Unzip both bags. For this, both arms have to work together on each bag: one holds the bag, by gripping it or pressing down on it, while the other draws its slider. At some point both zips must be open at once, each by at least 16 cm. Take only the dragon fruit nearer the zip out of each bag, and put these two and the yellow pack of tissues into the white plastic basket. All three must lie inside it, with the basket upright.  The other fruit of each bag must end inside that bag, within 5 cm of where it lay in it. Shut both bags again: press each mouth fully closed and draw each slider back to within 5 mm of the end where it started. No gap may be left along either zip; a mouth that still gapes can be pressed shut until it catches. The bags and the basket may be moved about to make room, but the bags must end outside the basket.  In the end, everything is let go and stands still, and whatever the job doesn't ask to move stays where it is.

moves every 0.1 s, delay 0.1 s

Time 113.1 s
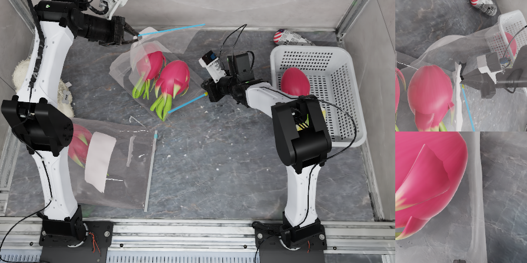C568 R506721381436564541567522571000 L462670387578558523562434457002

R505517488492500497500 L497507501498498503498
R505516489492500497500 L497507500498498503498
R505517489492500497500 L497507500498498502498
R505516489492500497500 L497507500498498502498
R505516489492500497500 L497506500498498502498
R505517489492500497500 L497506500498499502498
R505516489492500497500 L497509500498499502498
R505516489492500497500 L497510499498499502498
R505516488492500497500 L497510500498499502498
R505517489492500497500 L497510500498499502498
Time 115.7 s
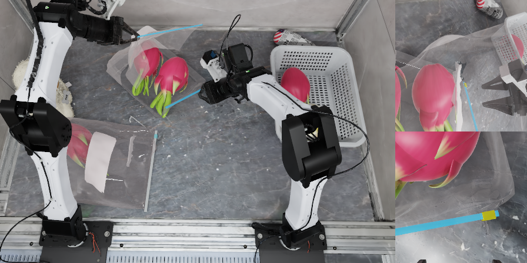C568 R508711368450582529579530553052 L460672389576559527564437456002

R486446515500526504507 L503505494495500499498
R484450515499526504510 L503505495495500499498
R483456514498527503507 L503505495495500499498
R482463513496527503510 L503505495495500499498
R483470510494527502507 L503505495495500499498
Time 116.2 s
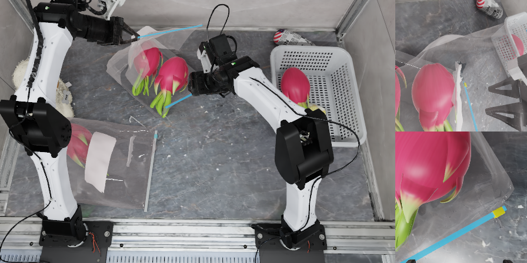C568 R502704368463587532592530525067 L460672389576559527564437456002

R484471508494527502511 L503505495495500499498
R484470508494527502508 L503505495495500499498
R485469507495526503510 L503505495495500499498
R487470507496524503507 L503505495495500499498
R490472505497521503500 L503505495495500499498
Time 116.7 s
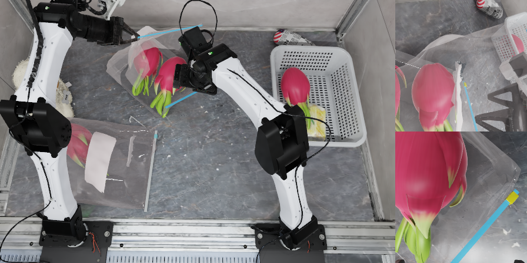C568 R496702368476593527596527493084 L460672389576559527564437456002

R494473506500515504500 L503505495495500499498
R494473506501513504507 L503505495495500499498
R492472506501513504507 L503504495496501499498
R487471509502514505500 L502504496497501500498
R487473506501513504500 L502503498
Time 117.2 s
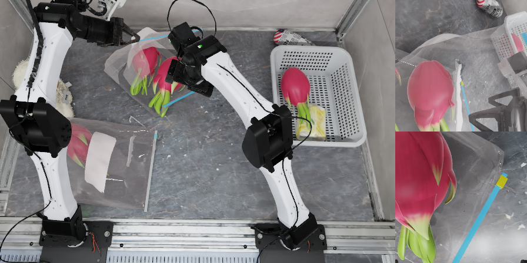C568 R493701368484596523594522473092 L460672388576560525564435459002

R492475504502509504500 L502500501
R497477503503506504500 L503492504505502498498
R501477502504504504500 L505482505508503497498
R498475507506503505500 L506481504508503496498
R496474509507502506500 L506482504508503496498
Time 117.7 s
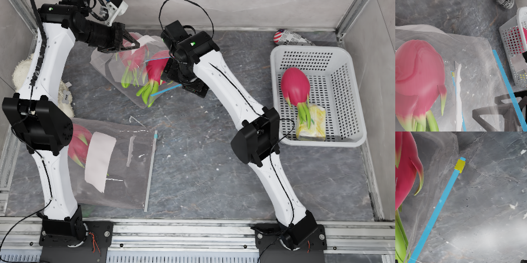C568 R492702367487597519592519464092 L459678387573564522567435465002

R495473510508502506500 L506484503507503496498
R495477510508501506500 L506485502506503496498
R497481508506501505500 L505485502506502496498
R498483507505500504500 L505485501506502497498
R499483505505500503500 L505487500505502497498
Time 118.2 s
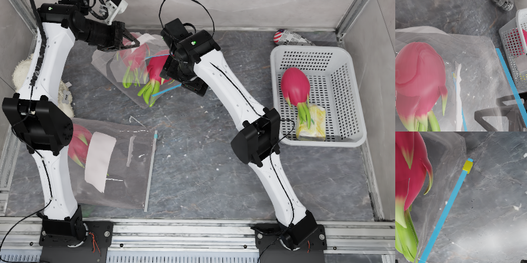C568 R491699368485596522591522464092 L459677388574564523567435463002

R499484503504500503500 L504489498503502498498
R500490501 L502491497
R501497500 L501492497
R501506499 L500493497
R500509498 L500493497
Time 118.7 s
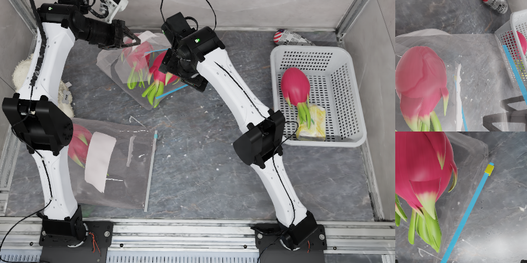C568 R490693369482594527590527465092 L460676388575561523565435461002

R500508499 L500494498
R500504500 L500496498
R500504500
R500504500
R500504500
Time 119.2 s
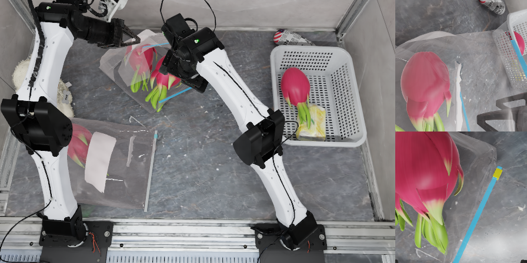C568 R490694369482595526590527465092 L460674388576561524565435460002

R500504500
R500504500
R500504500
R500504500
R500504500
R509505497503493500489
R518507493508486501489
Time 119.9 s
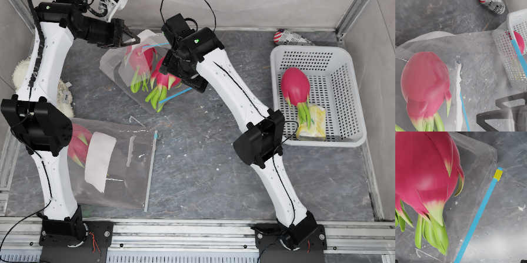C568 R490695369483595526590526465090 L460673388576561524565435460002

R525498493513480503482
R519473506523476511488
R513464515528474514482
R513471510526473512488
R513480507524472509482 L506509492507500504498
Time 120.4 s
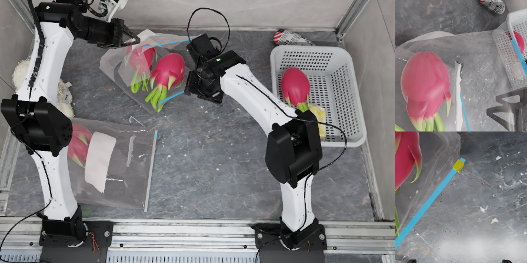C568 R504703361479594527596526486062 L460673388576561524565435460002

R513484504523471508487 L512516483514500507498
R514484503522471508482 L519520476517501510498
R515481502523470508488 L526517482520502512498
R515480501523470508482 L529514490520502512498
R515481499523470508487 L530516489518502511498
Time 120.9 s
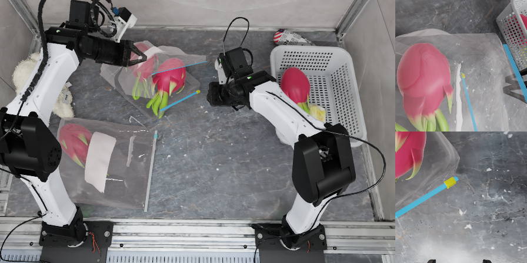C568 R516705359464587535593531519033 L466679375571564528568445452002

R514482497523469508482 L529515486515502510498
R515483496523469508488 L529513484513501510498
R515483494523469507482 L529511483511500508498
R515483493523469507488 L530510482509500506498
R505481495519475506500 L530510480508499505498
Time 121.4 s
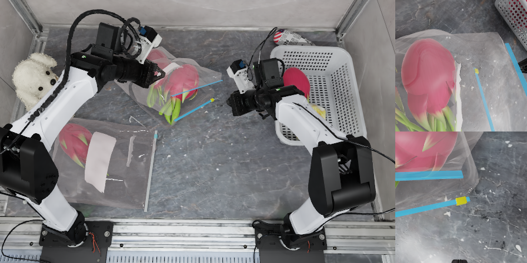C568 R527706356449578536581530550001 L479683364566568533570461440002

R496481498514482505500 L530510480507499505498
R490481499511488505500 L514498497502496500498
R490482499508492504500 L497485516497494496498
R492484499507494504500 L489483523496493495498
R493485499505495504500 L484484527492494491498
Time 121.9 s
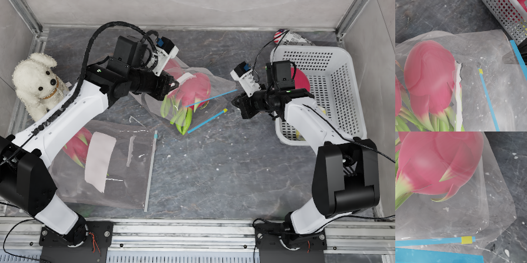C568 R529705356442573536572526564000 L487680358565568535570465438002

R494487499504496503500 L488494522488496490498
R496492499503498502500 L490499520486497489498
R498496500 L494502515490498492498
L495503512492499493498
L496503512493499493498
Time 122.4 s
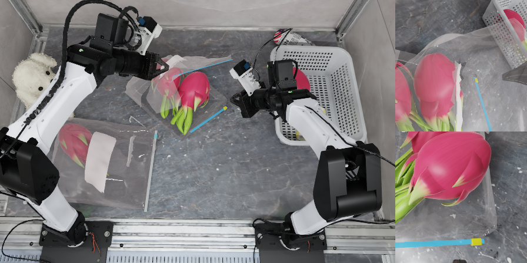C568 R528701356438569537569525568000 L481674365569565532570451447002

R500502499 L496502515493499492498
R500502499 L495503516494499493498
R500502499 L496503515495499494498
L496503514496499494498
L496503514496499495498
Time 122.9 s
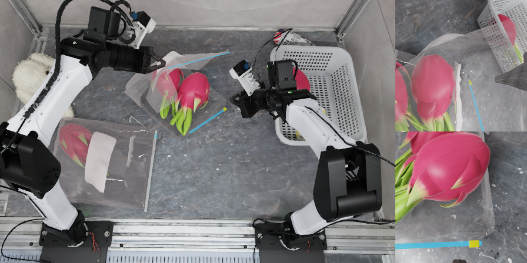C568 R527701356438569537569525568000 L479672367573562528567443453002

L496502515496499495498
L498503514497499496498
L499505511499499497498
L500506509
L501506509
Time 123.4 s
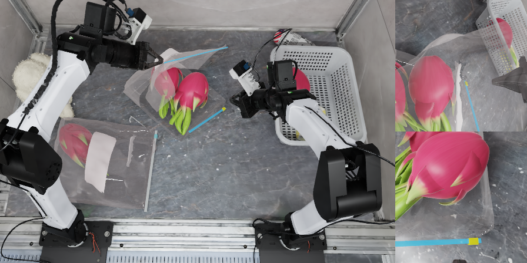C568 R527701356438569537569525568000 L478671369575561526566439456002

L501506509
L501506509
L501506509
L500506508
L500504505
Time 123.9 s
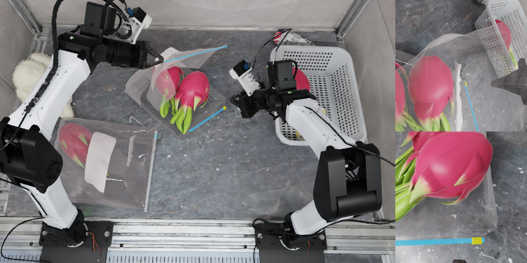C568 R527701356438569537569525568000 L478672370576560526565438456002

L499503503
L499503501
L499503500
L499503500
L499503500
L499503500
L499502500
L499503500
L499503500
L499502500
L499502500
L499502500
L499502500
L499502500
L499502500
L500502500
R494511508500499500500 L500502500
R488523515 L500502500
R485530520499498500500 L500502500
R483534525 L500502500
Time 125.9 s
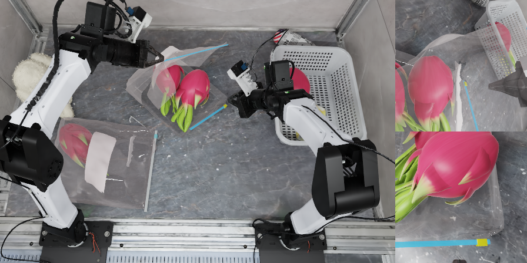C568 R525705357438570536568525569000 L478672371576559527564437456002

R481528531 L500502500
R483515530505500501500 L500502500
R481510532506500501500
R479509532505500501500 L499502500
R480514531504500501500 L500502500
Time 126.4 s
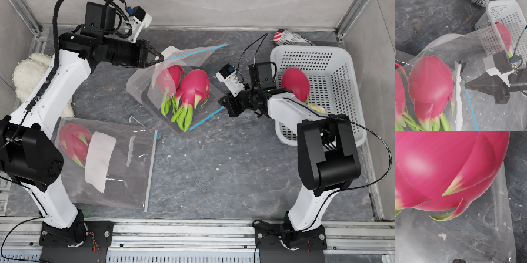C568 R519717363438571533567526569000 L478672371576559527564437456002

R484519524 L500502500
R493523515 L500502500
R498523512
R499515510
R500513506
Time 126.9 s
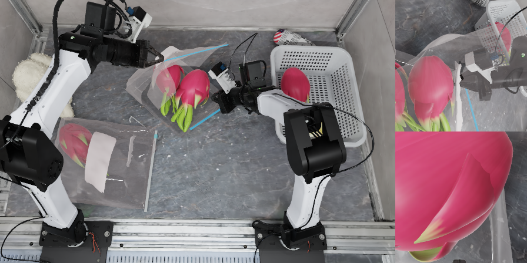C568 R514723369437570535567525570000 L478672371576559527564437456002

R501512503
R501511501
R501511501 L495500505494498494498
R501511501 L490498511489496489498
R502510500 L482498518485494485498
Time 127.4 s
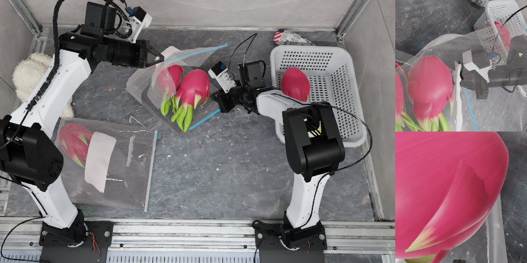C568 R514723371437569536567524571000 L478672372578558526562435457002

R502509498 L478498521485494485498
R502509497497501499500 L480500518487494488498
R502509496497501499500 L484503514489495491498
R503508496496500499500 L487505510490496493498
R503508495497500499500 L488506509492497494498
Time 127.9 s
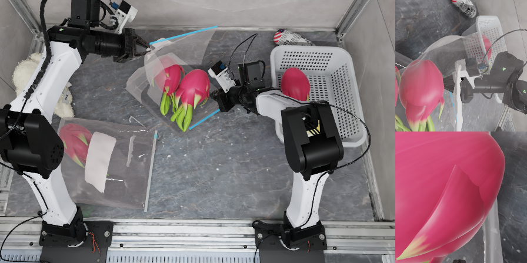C568 R514724372437568537567523571000 L472671378585547522552420471002

R503507495497500499500 L489506508492497495498
R502507495497500499500 L490507507493497496498
R502507495496500499500 L490508506493498497498
R502507495497500499500 L490508506493498497498
R502506496 L490508505494498498498
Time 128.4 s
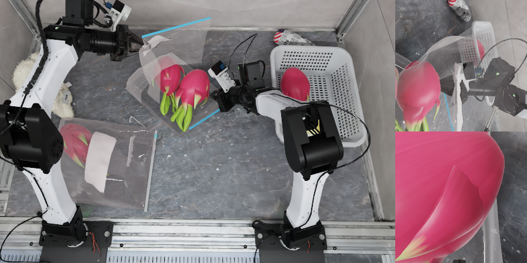C568 R514724372437568537567523571000 L469671381588542521546414477002

R502506496 L494508503495498499498
R502506496 L496507501496499500498
R501506496 L497507500496499501498
R501506496 L497507500497499501498
R501506496 L497507500497499501498
R502506496 L498507499497499501498
R502506496 L498507499497499501498
R502506496 L498506499497499501498
R503492495 L498506499497499501498
R504477493 L498506500
R507460490497500499516 L498505500
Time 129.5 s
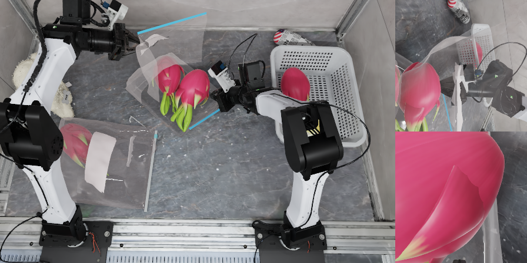C568 R514724372437568537567524570000 L467671382589541521544413480002

R510442488499500499516 L498505500
R507425490502501500537 L499505500
R503413496506501502526 L499505500
R500423504509501503519 L499505500
R497440506506508503507 L499505500
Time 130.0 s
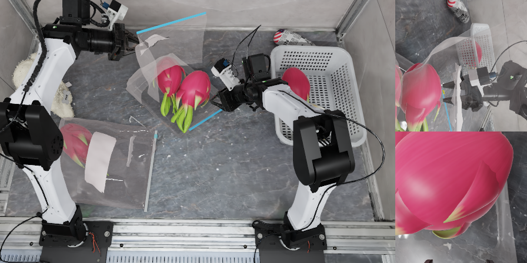C568 R517712364440574529569529567042 L467672382589540521544413480002

R495458506501515502500 L499505500
R494463508498520502507 L499505500
R489458510499523502507 L499505500
R488453513500524503510 L499505500
R488452515501526503507 L499505500
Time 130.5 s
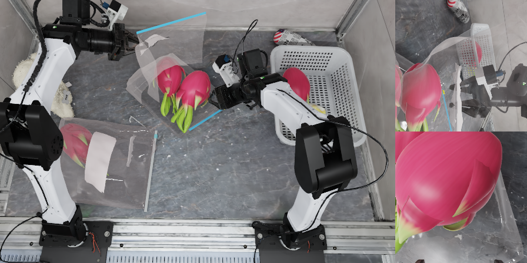C568 R516709362449581529580533549054 L467672382589540521544413480002

R488452515501526503511 L499505500
R488454515500527503508 L499505500
R487457514500527504510 L499505500
R487462513498527503507 L499505500
R487469512497527503510 L499505500
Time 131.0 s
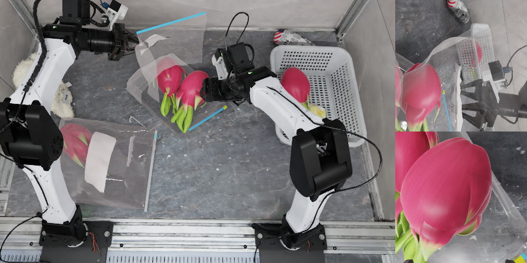C568 R512703363461586534592534520071 L467672382589540521544413480002

R487473511496527503507 L499505500
R489475510496526503510 L499505500
R490475509497524502507 L499505500
R491474510499521503500 L499505500
R490474509499520503508 L499505500
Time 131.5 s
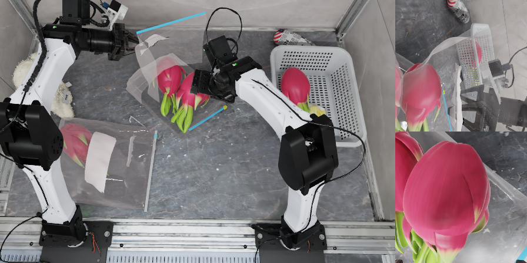C568 R508702363473591531594532488085 L467672382589540521544413480002

R489474509499520503507 L499505500
R489474509500518503500 L499505500
R492476507503513503500 L499505500
R495477507505508503500 L499505500
R496477508506504503500 L499505500
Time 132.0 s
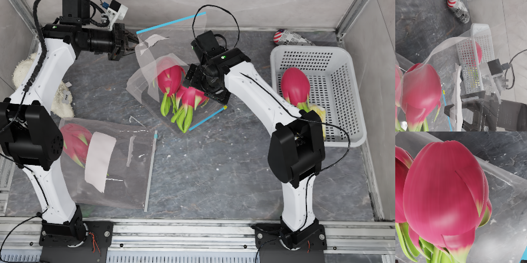C568 R506701363481594527590528468092 L467672382589540521544413480002

R494475511508502504500 L499505500
R493475512509502504500 L499504500
R493475513509501505500 L499505500
R493476512509501504500 L499504500
R494479509508500504500 L499504500
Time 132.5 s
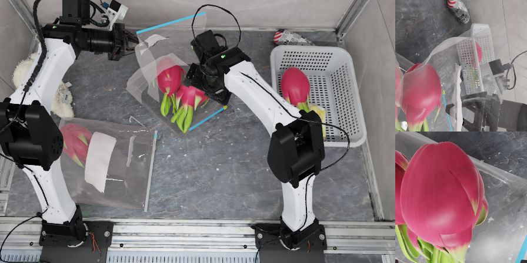C568 R506700363482594528589528465092 L467672382589540521544413480002

R496484506506500503500 L499505500
R498487502504500502500 L499504500
R499489501503500502500 L499504500
R500493500 L499505500
R500497499 L499505500
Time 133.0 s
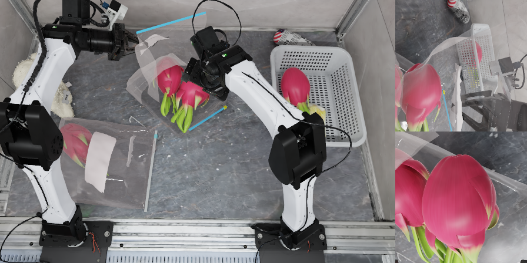C568 R505696366479592534589532467092 L467672382589540521544413480002

R500502499 L499504500
R501504498 L499505500
R501504498 L499504500
R500504498 L500505500
R500504498 L499505500
R501504498 L499504500
R501504498 L499504500
R500504498 L499504500
R500502499 L499504500
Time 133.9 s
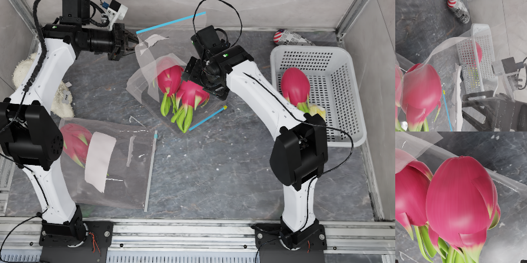C568 R505695366479591535588533467092 L467672382589540521544413480002

L499504500
L499504500
L499505500
R494513497492497502500 L500504500
R488524495485495505500 L499504500
R484534496482494505500 L500504500
R484542497482494505500 L500504500
R489541498487496503500 L499505500
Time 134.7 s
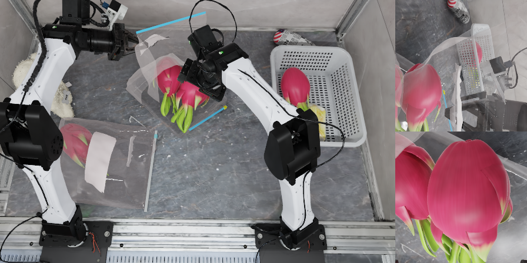C568 R501700365474593524588533467092 L467672382589540521544413480002

R492535501492498502500 L499505500
R492530506497499501500 L499504500
R492532508 L500504500
R492538508 L500504500
R493540507 L500504500
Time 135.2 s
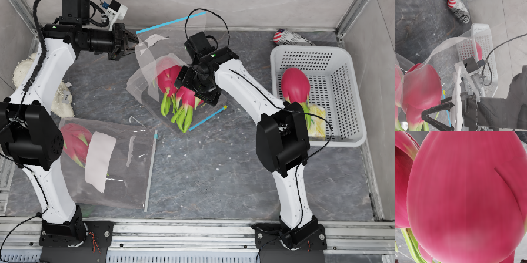C568 R497710365471594518588533466092 L467672382589540521544413480002

R494533506 L499504500
R497523508 L500504500
R499515510 L500504500
R500512509 L500504500
R501509512 L500504500
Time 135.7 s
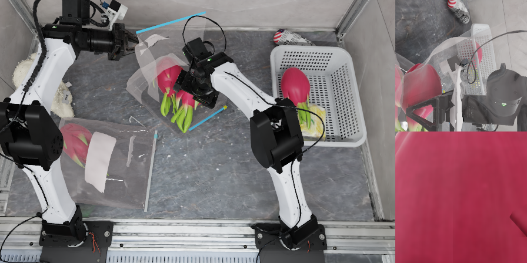C568 R496718367472595517588532466092 L467672382589540521544413480002

R503507512 L500504500
R504507513 L500504500
R505508510 L500505500
R505509507 L500504500
R504509504 L500504500
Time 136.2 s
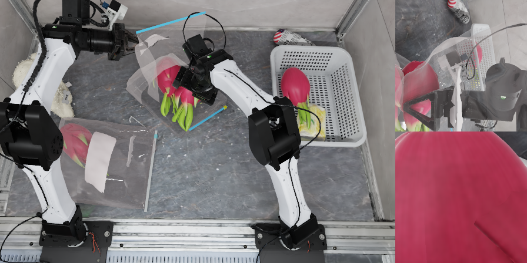C568 R496717370471594518588533466092 L467672382589540521544413480002

R502509500 L500505499
R501509497 L500504500
R501509496 L500505499
R502509497 L500504500
R502506499 L500504500
R502505500499499500495 L500504500
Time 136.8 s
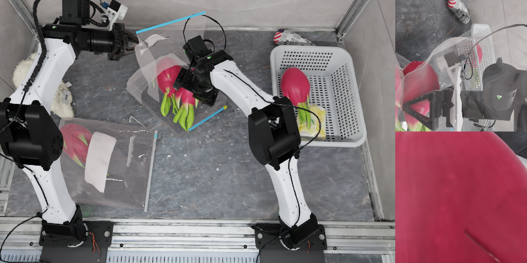C568 R496719369471594516588533466092 L467672382589540521544413480002

R502505500499499500495 L500504499
R502505500499499500492 L500504499
R502505500499499499492 L500504500
R502505499499499499492 L500504500
R501504499498500500492 L500504499
